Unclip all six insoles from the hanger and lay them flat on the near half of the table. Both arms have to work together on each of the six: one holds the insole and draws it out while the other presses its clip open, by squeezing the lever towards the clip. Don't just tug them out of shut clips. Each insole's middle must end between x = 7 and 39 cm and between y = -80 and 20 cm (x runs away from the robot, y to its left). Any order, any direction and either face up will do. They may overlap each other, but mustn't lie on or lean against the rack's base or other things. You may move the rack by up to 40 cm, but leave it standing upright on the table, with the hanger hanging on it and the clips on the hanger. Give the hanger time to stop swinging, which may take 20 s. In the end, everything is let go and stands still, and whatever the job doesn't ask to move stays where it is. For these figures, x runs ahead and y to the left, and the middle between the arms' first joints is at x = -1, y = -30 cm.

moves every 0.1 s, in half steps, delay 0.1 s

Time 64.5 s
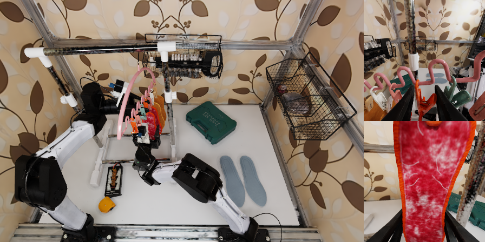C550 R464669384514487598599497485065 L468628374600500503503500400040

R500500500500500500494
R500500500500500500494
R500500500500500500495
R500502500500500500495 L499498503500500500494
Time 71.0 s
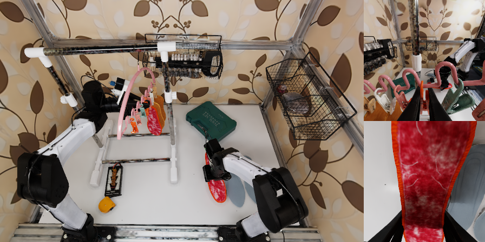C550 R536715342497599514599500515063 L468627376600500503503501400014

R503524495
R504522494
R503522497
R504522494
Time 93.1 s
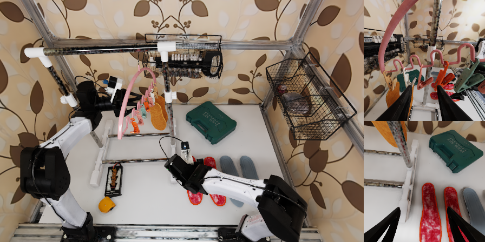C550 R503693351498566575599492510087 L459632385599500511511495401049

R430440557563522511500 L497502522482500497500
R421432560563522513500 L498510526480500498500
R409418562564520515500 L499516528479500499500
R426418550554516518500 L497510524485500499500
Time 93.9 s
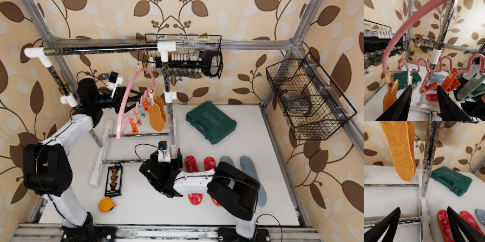C550 R483688364510526596599488493087 L459631388599500511511482402049

R428430536548516512500 L499514523482500497500
R435434532542514513500 L499512521485500499500
R435432534542512513500 L499510523485500499500
R435426540545514515500 L499508523487500498500
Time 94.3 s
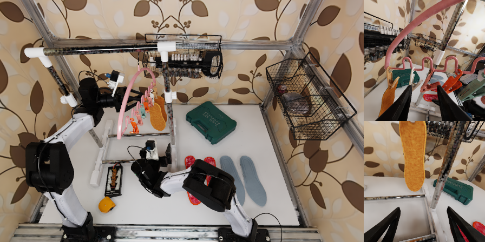C550 R473686371516508598598486485087 L459632390599500511511474404049

R439428539543512515500 L499508523487500498500
R469440548534508514500 L503510528489500499500
R497440549525506513500 L504508532494500500500
R506440557520504515500 L506506532
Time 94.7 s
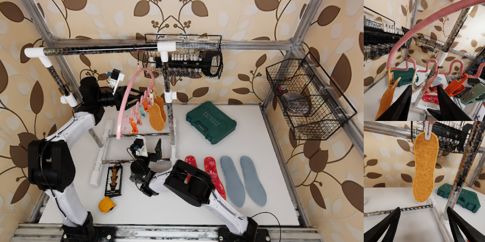C550 R464683377521493597597489478087 L459632392599500511510469405049

R504452556517500513500 L507512527494500500500
R492472539513494508500 L506514525492500501500
R486482528510492505500 L503516522492498501500
R485484524508490506500 L502514518494498500500
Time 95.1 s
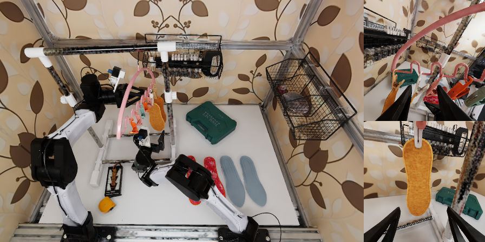C550 R467679386527489596596494472087 L459631395599500511510469406049

R485480524508490506500 L502514514
R484480522508490506500 L502512514
R487480525509492508500 L502512514
R489484525507492508500 L502512514
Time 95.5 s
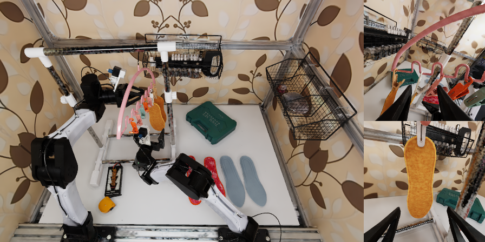C550 R467678388526489596596493473087 L459631395599500511510467406049

R487486523506492506500 L502510512
R485488518506492506500 L503506508
R483486512507492508500
R484486508507490508500 L501496502
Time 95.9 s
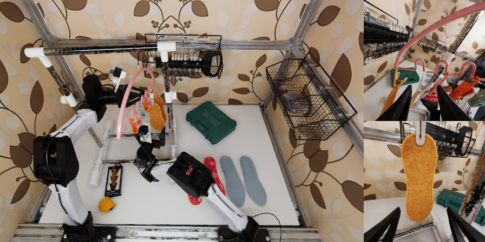C550 R468678391527488596596493473087 L460633396599500511510466407049

R483486506507492508500
R483486506507492508500
R485484505507492508500
R487486504506492506500
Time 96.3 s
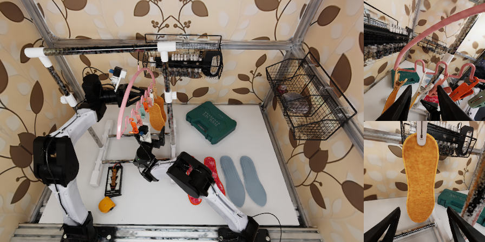C550 R467678391525488596596494474087 L460633396599500511511466406049

R492492503504494505500
R496494501
R498496501
hold
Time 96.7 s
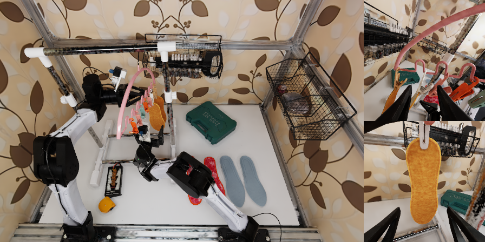C550 R466677392523487596597497477087 L460633397599500511511466407049

hold
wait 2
R504500507 L509502501500506500494
R507500515 L516502503500514500494
R508502523 L530502501500516500493
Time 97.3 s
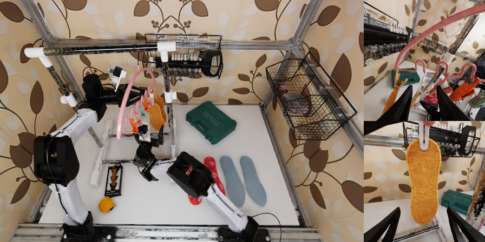C550 R466677392523487596597498477087 L460633397599500511510467406045

R507504529 L540502495498516501500
R506508532 L535498484503512501500
R504516532 L525494479506508500500
R502516533 L517500480517504501500
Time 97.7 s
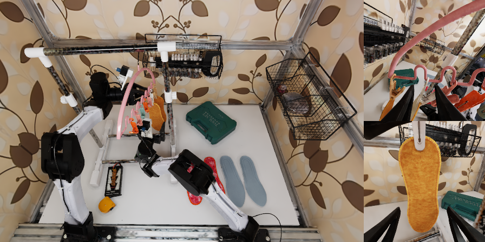C550 R468676397524486596597499476087 L466633398600500505505467406040

R502516531 L514504479526502502500
R499512521 L510504480526502502500
R499510517 L513502481528502501500
R499510515 L510500486528500501500
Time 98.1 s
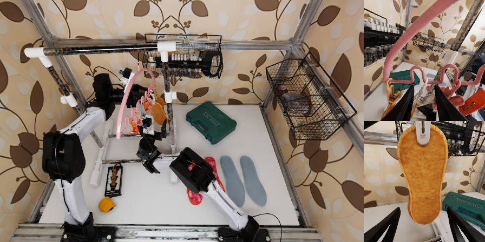C550 R469677401524486596597499476087 L468635397600500503503476403040

R499510517 L511502488528500501500
R501510516 L509502489523500501500
R501510516 L508504491525500500500
R501510516 L507506496527500499500
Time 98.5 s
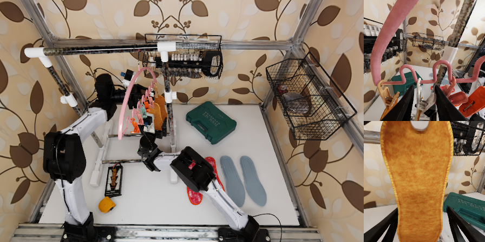C550 R469677404523486596597499476087 L470636396600500503503488401040

R500508513 L506506498525500500500
R499510509 L503508497517500501500
R499510504 L501510497509500501500
R496510501 L499510498
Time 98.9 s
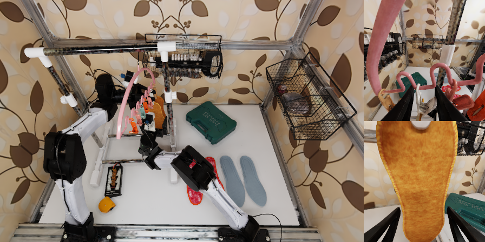C550 R469677406523486596597499476087 L471635396600500503503499400040

R498510501 L500512500
R498508501 L501510497
R498508501 L499510498
R500504500 L500510500
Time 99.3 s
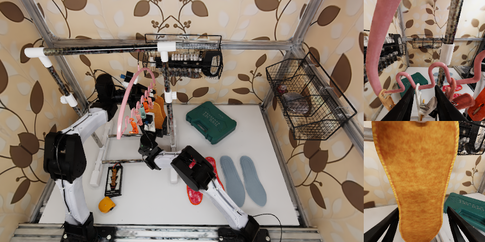C550 R469678406523487596597498477087 L471635396600500503503502400040

L501508497
L502504499
hold
hold
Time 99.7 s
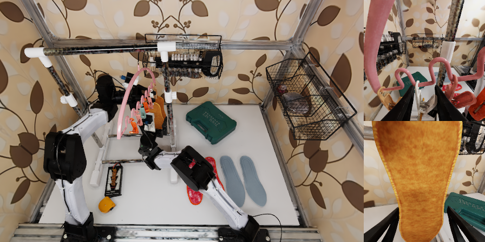C550 R469678406523487596597497477087 L471637396600500503503501400040

hold
hold
hold
R500498500500500500495
R500498500500500500495
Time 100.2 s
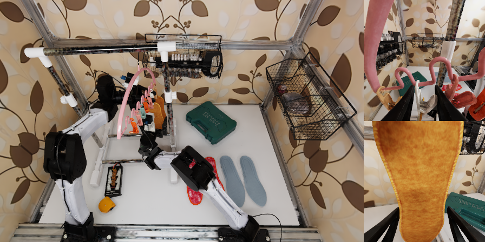C550 R469678406523487596597497477086 L471637396600500503503500400040

R500498500500500500494
R500500500500500500494
R500498500500500500494
R500500500500500500494
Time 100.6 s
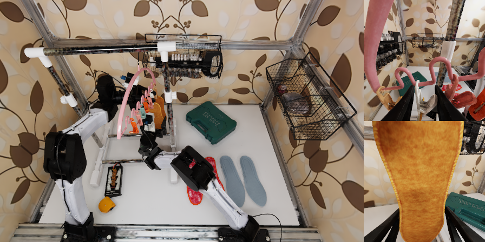C550 R469678406523487596597497477078 L471637396600500503503500400040

R500498500500500500494
R500498500500500500494
R500500500500500500494
R500498500500500500494
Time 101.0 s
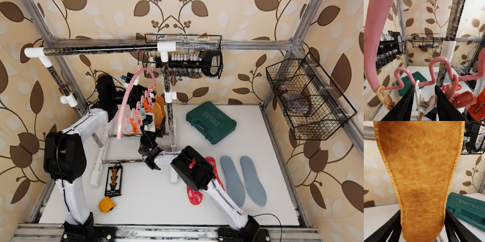C550 R469678406523487596597497477070 L471637396600500503503500400040

R500498500500500500494
R500498500500500500495
R500500500500500500495 L499498503500500500494
R500498500500500500507 L498498507500500500494
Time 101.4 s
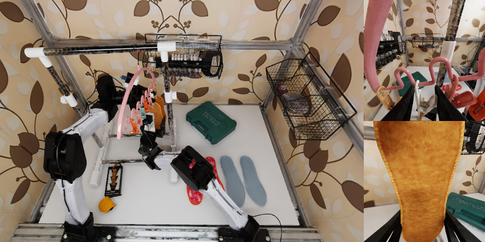C550 R469678406523487596597497477069 L471637396600500503503500400039

L499498509500498500488
L497498511500498500488
L497502509500498500488
L497504509498498501488
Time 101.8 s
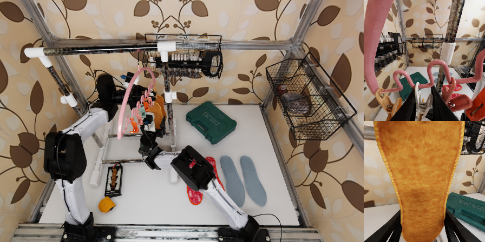C550 R469678406523487597597497477069 L471636396600500503503501400024

L496506508498500501488
L497506505498500501490
L499506503498502501492
L498504501500502500492
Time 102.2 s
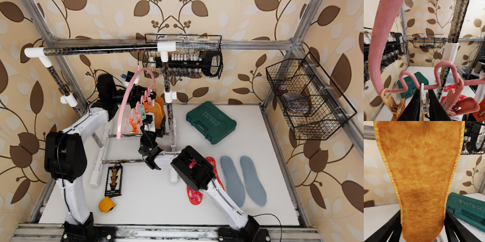C550 R469678406523487597597497477069 L471636397600500504504500400014

L499502498500502500495
L499502498500502500504
hold
hold
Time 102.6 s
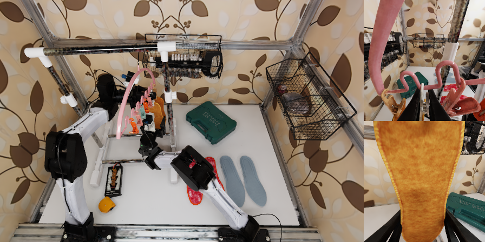C550 R469678406523487597597497477069 L471636397600500503503500400014

R501502496496502501500
R499506490492502503500 L500500500
R498510486486502502500
R498512482484502503500
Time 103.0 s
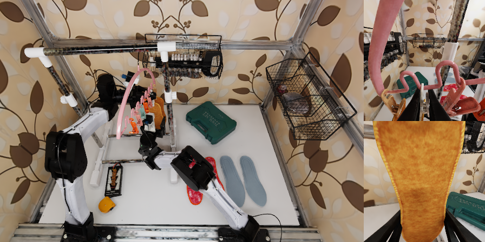C550 R469679406523489597597497477069 L471636397600500503503500400014

R493522466480500504500
R487536454480500504500
R474522435485498505500 L501498502
R467504418489494504500 L501498504
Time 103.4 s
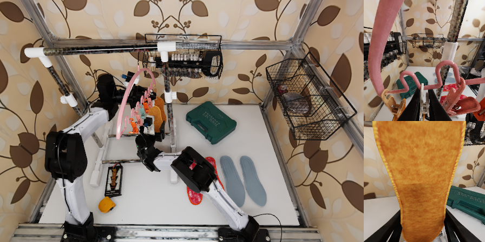C550 R468685402523498597597496477069 L471636397600500503503500400014

R466482410493494504500 L500498506
R481470435497496505500 L499498504
R498460437498492507500 L500498506
R518462433497486503500 L502496506
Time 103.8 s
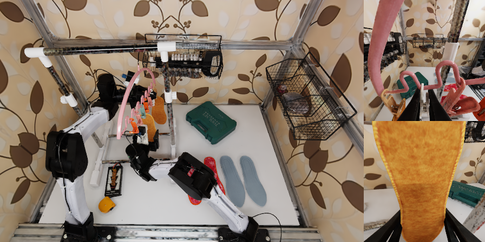C550 R461685389518502598598496483069 L471636397600500503503500400014

R524460420494480502500 L503496508
R512458439498482507500 L502496506
R506458435496478508500 L500496506
R515470430494476506500 L501496508
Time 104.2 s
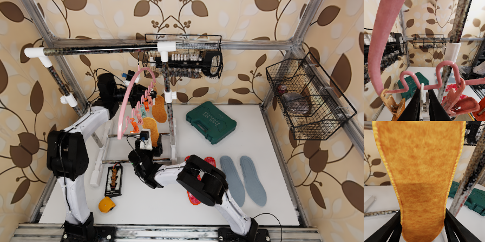C550 R465680379511505599599495489069 L472636398600500503503501400014

R529476421488474502500 L501496510
R519476441491480505500 L501496508
R529482448487484504500 L500496506
R547500451480488502500 L499496504
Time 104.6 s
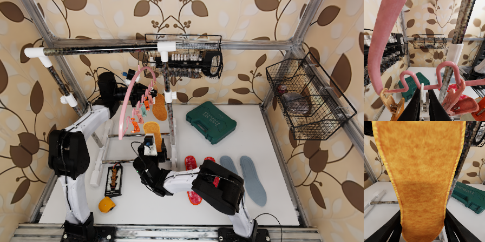C550 R469675369500509600600497500069 L472635400600500503503501400014

R567512442472490497500 L500496506
R548508455477492499500 L499498504
R551514458475494500500 L501496504
R563530460469496495500
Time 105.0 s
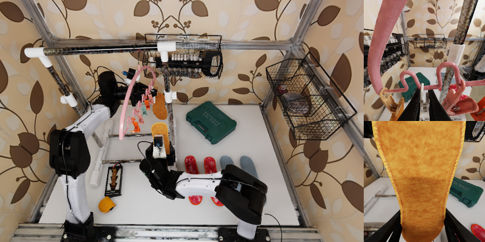C550 R478673363496519598600499504069 L472635401600500503503501400014

R582540454462496494500 L499498504
R567528465471498495500
R571530466469498495500
R577540466464500493500
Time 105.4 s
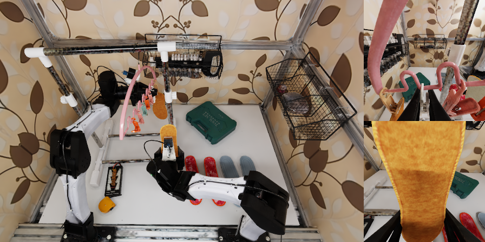C550 R486674357494532595600500507069 L472635401600500503503502400014

R588544460461500492500
R592542459458498493500
R593548457455496492500
R580550461457496491500
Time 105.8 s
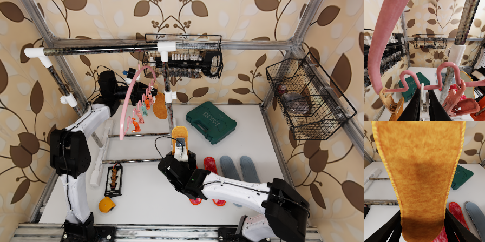C550 R499676353494547588600501506069 L472635401600500503503501400014

R575558460453496490500
R575564459448494490500
R560556464459494490500
R558558464457492491500
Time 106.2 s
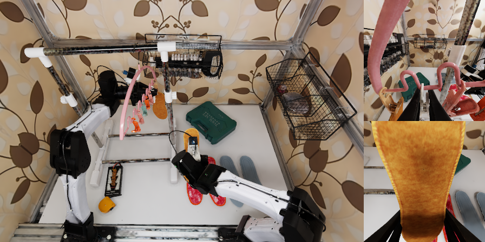C550 R510681350496564577600500506069 L472635401600500503503500400014

R556564465451488491500
R563570467444486489500
R565572466442486490500
R555570463441482492500
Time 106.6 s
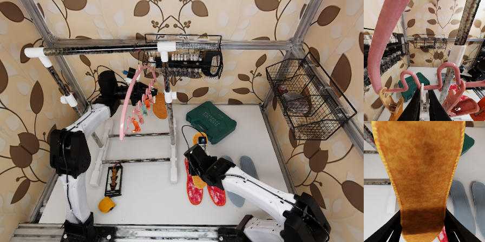C550 R521689348497580560600499506069 L472635401600500503503500400014

R549570465441480492500
R548568467439480493500
R546562468442480496500
R533564472453480499500
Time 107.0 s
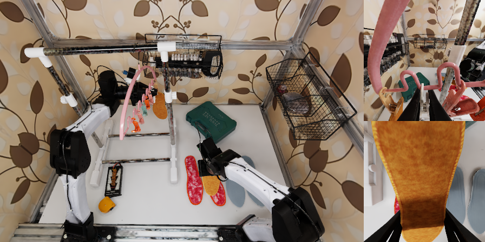C550 R531700345499594535600497508069 L472635401600500503503500400014

R521566474464482499500
R510562478475484500500
R508558479479486501500
R506546481485490501500
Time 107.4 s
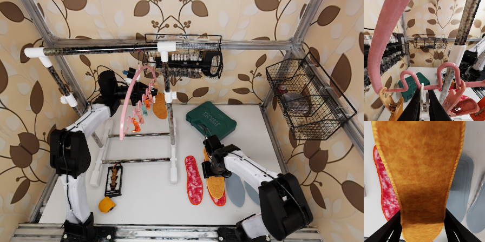C550 R535708343499598518599499514069 L472635401600500503503500400014

R506540485490492501500
R503536489494494500500
R503536489494494500500
R503534489494496500500
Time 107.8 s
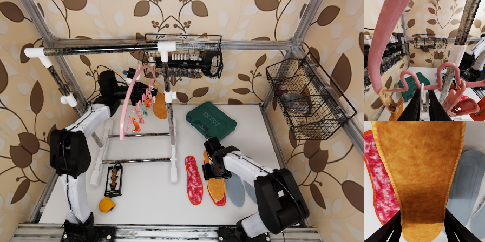C550 R536713343498599515599500516069 L472635401600500503503500400014

R502532487496496499500
R502532487496496499500
R502532487494496500500
R502528487494496500500
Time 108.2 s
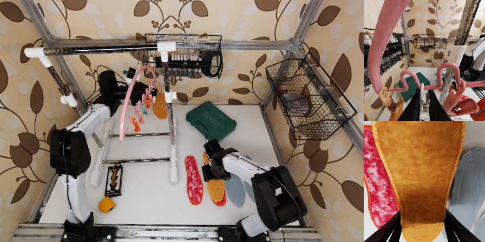C550 R536716343498599516599500516069 L472635401600500503503500400014

R502522487494496500500
R504518486493498498500
R505516484493498498500
R505516484493498498500
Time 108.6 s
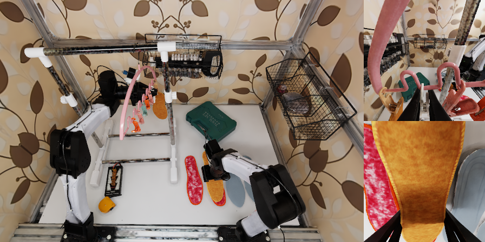C550 R535717343497599516599500516069 L472635401600500503503500400014

R505514484493498498500
R504512486493498498500
R503508489
R502504493
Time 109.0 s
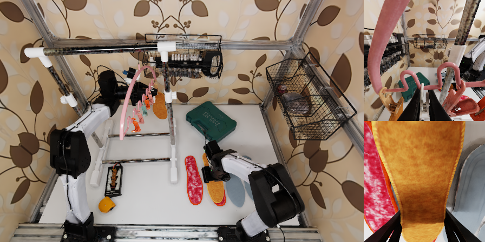C550 R536719342498599514599500517069 L472635401600500503503500400014

R502502493
R501500496
R501500496
R501500497
hold
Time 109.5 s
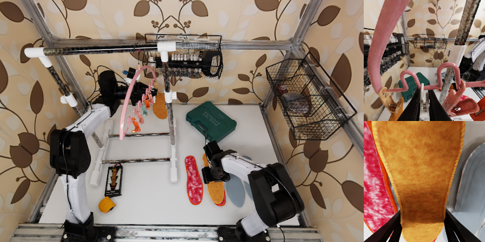C550 R536719341498599513599500517069 L472635401600500503503500400014

hold
hold
R500492500502500499518 L500500487500500500536
R501486502502500499518 L501498477500500500536
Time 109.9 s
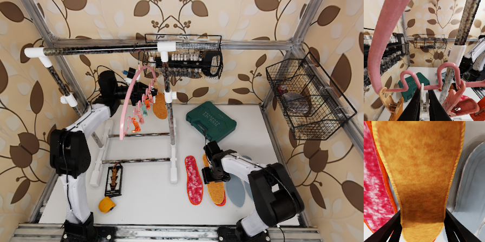C550 R536719341498599512599500517073 L472635401600500502502500400021

R501464502502500499511 L501500477500500500521
R499444504 L503486476
R486416515514500504500 L501468479510500499500
R474400523525502505500 L501464479512500498500
